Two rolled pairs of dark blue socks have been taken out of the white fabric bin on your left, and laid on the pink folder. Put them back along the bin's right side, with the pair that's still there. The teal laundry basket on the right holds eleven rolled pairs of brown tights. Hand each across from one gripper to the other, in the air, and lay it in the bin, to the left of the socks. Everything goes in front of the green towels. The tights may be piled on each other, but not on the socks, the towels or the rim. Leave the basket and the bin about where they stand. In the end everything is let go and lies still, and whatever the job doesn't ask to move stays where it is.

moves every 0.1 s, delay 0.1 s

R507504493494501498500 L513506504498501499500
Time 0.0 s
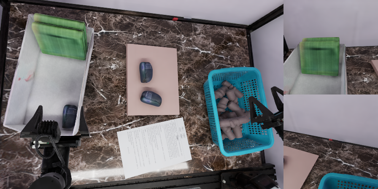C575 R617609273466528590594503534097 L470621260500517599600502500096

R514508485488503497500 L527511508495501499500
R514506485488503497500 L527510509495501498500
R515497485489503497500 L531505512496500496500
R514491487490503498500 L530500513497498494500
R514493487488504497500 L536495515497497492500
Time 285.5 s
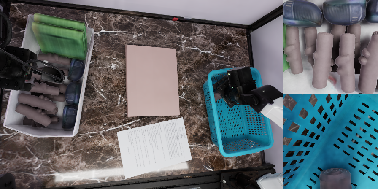C575 R628670286527592528566503425076 L446637283512599505488507401051

R504513498499498497500 L509491503503500494500
R504512497499498497500 L508493504503500495500
R503510497498498497500 L507494505503500495500
R503508497498498497500 L506495506504500496500
R503507497498498497500 L506496507504500496500
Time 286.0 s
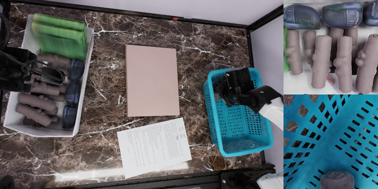C575 R628672286527592528567503426076 L447636282514599505488507401051

R503506497499498497500 L505497507503500496500
R503505498499499497500 L505498507503500496500
R503505497499499497500 L505499507503500497500
R502504498 L503500506502500498500
R502503498 L501501505
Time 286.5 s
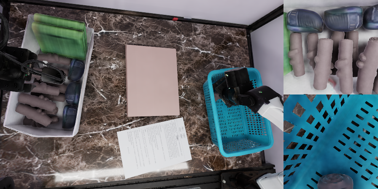C575 R629673286529592528567501426076 L448635282517598506488508401051

L500501505
L500502504
L499502503
L499503502
L499503501
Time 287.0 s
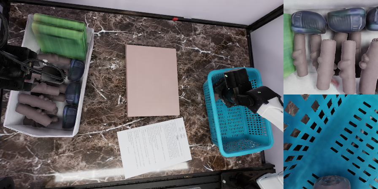C575 R629673285529592528568501426076 L448634283518598508488510401051

L499503501
L499503501
L499503500
L499504500
L499504500
L499504500
R499499500500500500460 L508503497498499498529
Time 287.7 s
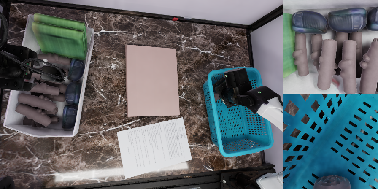C575 R629673285529592528568501426076 L448634283518598508488510401051

R499499500500500500460 L517501494497498495529
R500499500500500500460 L528499491496497491519
R500499500500500501460 L537498487494496487500
R500500500500500501462 L544498484492497484500
R499500500500500501464 L546497481491496483500
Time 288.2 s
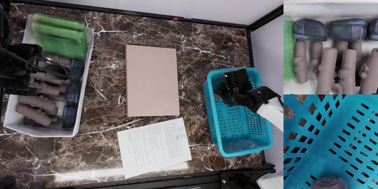C575 R629673285530591528568500426037 L455635283525597506493509401079

R497485498501498501465 L543496481491496483500
R495470497503496502465 L541496479490495482500
R496469497503496502490 L531494482493496486500
R494456497507493504490 L529492483493497487500
R491448497511490506490 L527489485495497487500
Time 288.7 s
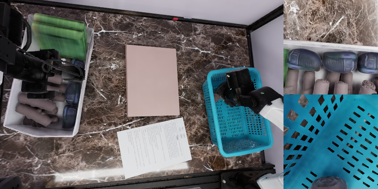C575 R629669285529591530569502428036 L466636280540592500499500400079

R490448495511488507490 L528487486496497487500
R486446496513485509490 L530488484495497486500
R482447498515483510490 L532487484495497485500
R482459499513484508490 L528485485497497487500
R478458500515483509490 L530483486497497485500
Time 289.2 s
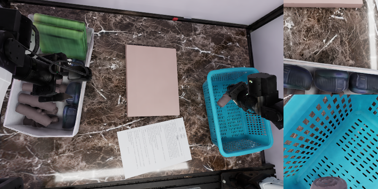C575 R628651282517588545577516438036 L474637277552586495503492400079

R474456501517481510490 L532482486497497484500
R476465501514484509490 L527482487498497486500
R471460501516483510490 L529483487497497485500
R466457502518481510490 L530482486497497484500
R459459500520478511490 L533482486496496482500
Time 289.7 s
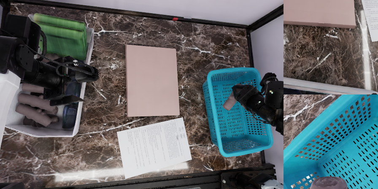C575 R622641281503581558584530454036 L481636275563578493506486401079

R455456499522477512490 L536481485496496481500
R452457500523477513490 L537480485496496480500
R449459501524477514490 L537479486496496480500
R447463501524477514490 L537479487496495479500
R445464501525476514490 L536479487496495479500
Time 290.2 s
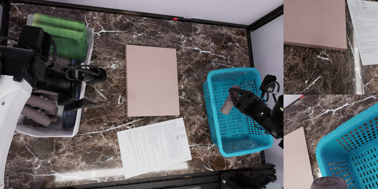C575 R609633277479568570587545482036 L492635271576565491509477403079

R444463501526476514490 L536479487496495479500
R444461500527476515490 L536477489496495479500
R443460499528477516490 L536476489497496478500
R443458499529477517490 L536476489497496478500
R442457498529476517490 L536476489497496478500
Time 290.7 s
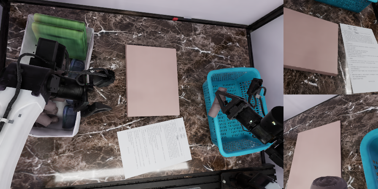C575 R593631275456551574582556511036 L503635268587549493511466406079

R442458498529476517490 L536475490497496478500
R441462496528476516490 L537473491497496478500
R440465493528476516490 L537472491498496477500
R440463491528476516490 L537472491498496477500
R440460489529476516490 L537470492499496478500
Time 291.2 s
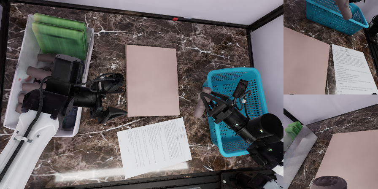C575 R574629274433528569568560542036 L515635264595531496511455412079

R455460490524481514490 L528469496502498482500
R456456488524482514490 L527467495503498482500
R457452488524483514490 L526467494504498483500
R457452489523483514490 L525473490503499484500
R459451489521484513490 L524476491503499487500
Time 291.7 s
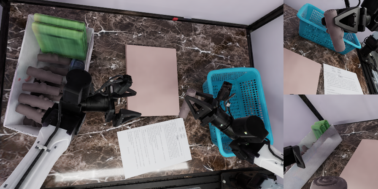C575 R560628272420511559554558562036 L525631262599514499506449414079

R466447490520487513490 L520482495503497489500
R471445491519489512490 L516489498501496492500
R474450490517490511490 L513494497500496493500
R478457491515491509490 L511495498501496494500
R481462491513491508490 L508495498501496495500
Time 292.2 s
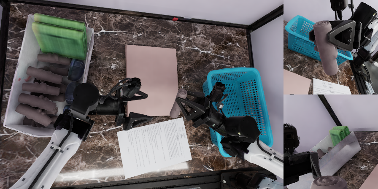C575 R551621270415500552544554572036 L532627261600505499502448415079

R483464492512492508490 L507496498502496496500
R483464492512492508490 L507497498502497496500
R483464492512492508490 L507498497501497497500
R483465491512492508490 L507500497501497497500
R487466491511493507490 L505500497501497498500
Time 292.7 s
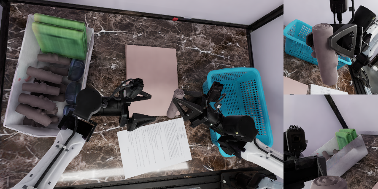C575 R548619270413497549540553575036 L534626260600502500501447415079

R489468492510494507490 L503499498502497498500
R491469492510495506490 L502500498502497498500
R492469493510495506490 L502501498502497499500
R492469493510495506490 L502501498502498499500
R492469493509495507490 L502501498
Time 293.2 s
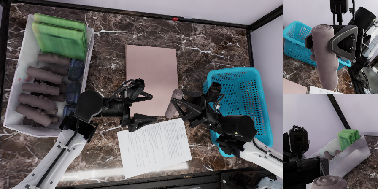C575 R547618269412495547538551577036 L535626260600501501501448415079

R493472494508496506490
R496482495506497504490
R499493497503499502490
hold
hold
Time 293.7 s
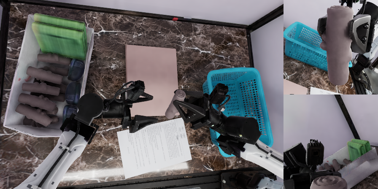C575 R545610268411486543532547582036 L535626260600500502502449414079

R500503501
R500504501
R500504501
R500504501
R500504501
R500504500
R500504500
R500504500
R500504501
R501504501
R501504501 L509498499499506497500
R501503501 L518495497499513495500
R501503501 L525492497499519492500
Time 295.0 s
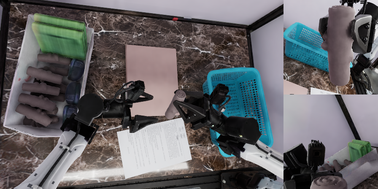C575 R544610267411486543532547582036 L536627260600499500500448415079

R501502501 L527486496499523491500
R501502501 L517482494501518492500
L513481492502514494500
L510482491502510495500
L512483494502508496500
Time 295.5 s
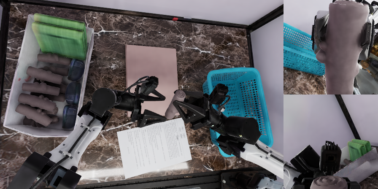C575 R544611267411486543532547582036 L544625259598491481480447418079

L512489496501507497500
L511492498500505498500
L510492500500504498500
L510492500500504498500
L510492500501504498500
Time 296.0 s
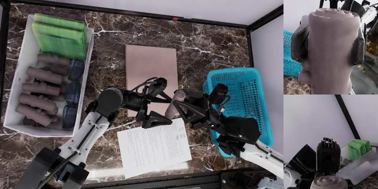C575 R544611267411486543532547582036 L549624257596489475473448419079

L508493501501503498500
L504494501
L502495502
L501495502
L501496502
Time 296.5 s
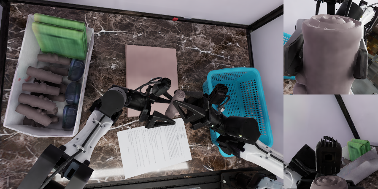C575 R545611267411487543532547582036 L550623257596488473471449419079

L501496502
L501497502
L501498502
hold
hold
